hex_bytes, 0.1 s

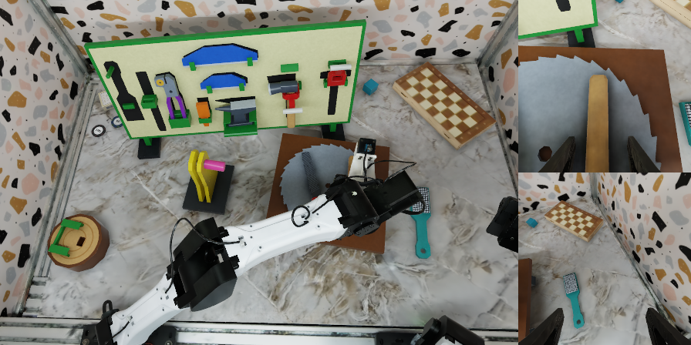R 396 587 202, 34 64 69, 90 0 -44, 79. L 159 750 336, 10 73 68, 99 0 -16, 47. Camera 860, -5 90 44, 100 6 0

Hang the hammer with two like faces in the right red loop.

8008008008008008002628008008008008008007B3
